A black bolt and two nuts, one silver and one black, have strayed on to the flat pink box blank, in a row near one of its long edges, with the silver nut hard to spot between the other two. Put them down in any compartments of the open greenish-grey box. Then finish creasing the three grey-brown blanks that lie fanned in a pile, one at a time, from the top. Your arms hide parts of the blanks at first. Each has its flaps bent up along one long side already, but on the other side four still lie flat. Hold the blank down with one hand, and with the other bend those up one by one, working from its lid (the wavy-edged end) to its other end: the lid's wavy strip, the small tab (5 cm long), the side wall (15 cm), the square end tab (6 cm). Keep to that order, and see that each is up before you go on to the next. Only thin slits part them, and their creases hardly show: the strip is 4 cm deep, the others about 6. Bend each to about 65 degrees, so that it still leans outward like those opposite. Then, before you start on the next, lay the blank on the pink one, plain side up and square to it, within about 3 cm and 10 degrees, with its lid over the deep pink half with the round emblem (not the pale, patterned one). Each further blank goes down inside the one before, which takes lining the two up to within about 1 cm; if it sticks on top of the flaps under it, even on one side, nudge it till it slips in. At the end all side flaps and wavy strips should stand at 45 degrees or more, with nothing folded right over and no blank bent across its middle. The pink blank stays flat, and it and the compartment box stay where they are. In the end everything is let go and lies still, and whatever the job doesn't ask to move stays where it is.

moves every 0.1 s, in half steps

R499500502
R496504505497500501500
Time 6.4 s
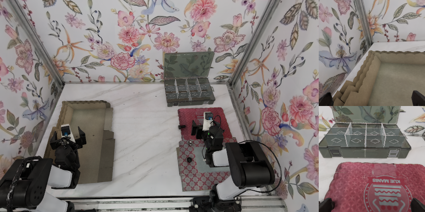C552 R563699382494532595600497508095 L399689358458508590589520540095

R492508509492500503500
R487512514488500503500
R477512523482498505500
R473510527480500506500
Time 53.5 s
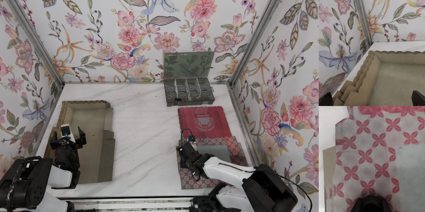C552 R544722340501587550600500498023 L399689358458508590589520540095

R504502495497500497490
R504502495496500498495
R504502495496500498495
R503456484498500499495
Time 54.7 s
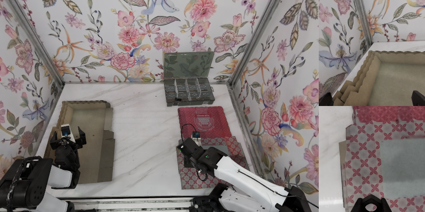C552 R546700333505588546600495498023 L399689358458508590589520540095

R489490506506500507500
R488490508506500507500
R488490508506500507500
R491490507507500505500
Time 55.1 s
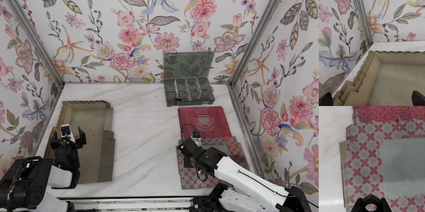C552 R546700332504588547600496497023 L399689358458508590589520540095

R491490507505500504500
R493492506
R496496505
R496496505
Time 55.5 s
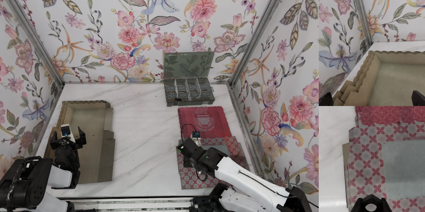C552 R545700333503588548600498497023 L399689358458508590589520540095

R498496504
hold
hold
hold
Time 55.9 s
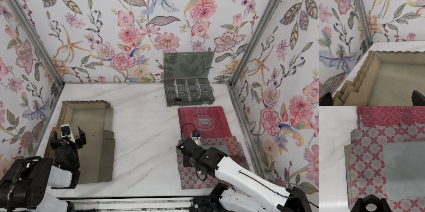C552 R545699333503587549600498497023 L399689358458508590589520540095

hold
R499500502
R497494507
R491484516
R486474527
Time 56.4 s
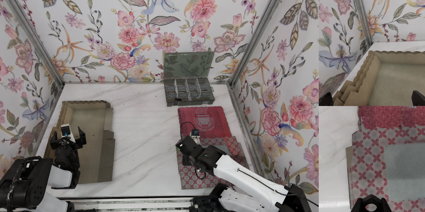C552 R544697335503587549600498497023 L399689358458508590589520540095

R483466539498498499500
R481460549494496498500
R477458558493494497500
R474458565491490496500
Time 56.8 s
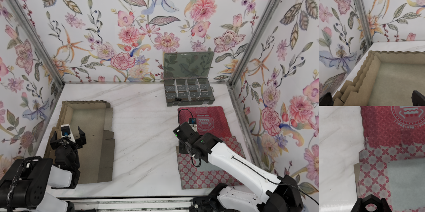C552 R540689346504587550600498495023 L399689358458508590589520540095

R475460572488490497500
R478462580488488497500
R483464591488488497500
R487470601488486497500
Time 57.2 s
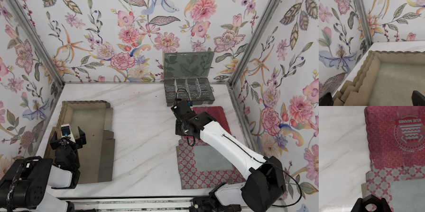C552 R537681363505587549600497495023 L399689358458508590589520540095

R492478610488486497500
R499486617488486497500
R507494619488484497500
R517504623488484497500
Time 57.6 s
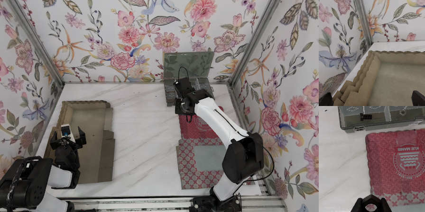C552 R538676385506588548600496496023 L399689358458508590589520540095

R527512623487484499500
R539522621487482499500
R548532617489482500500
R555542609489482500500
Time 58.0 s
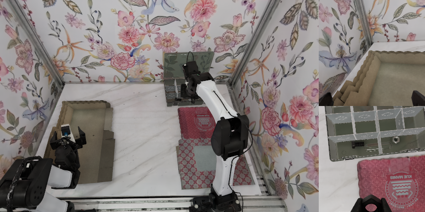C552 R546678409506588547600495498023 L399689358458508590589520540095

R561550601491482500500
R565554591491482500500
R567558581491482500500
R567558571493482501500
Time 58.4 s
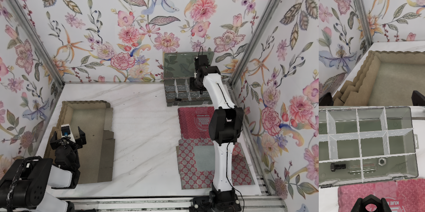C552 R559684427506588548600493500023 L399689358458508590589520540095

R566560559493484501500
R561562546493484501500
R553560538493484501500
R545556528492486503500
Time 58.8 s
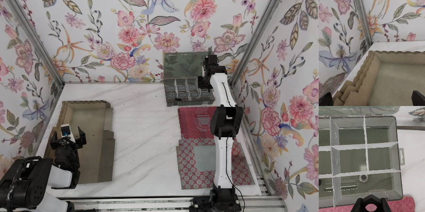C552 R572690436507587548600491502023 L399689358458508590589520540095

R535550520494486504500
R524544510493488506500
R510536502493488506500
R499528502495490507500
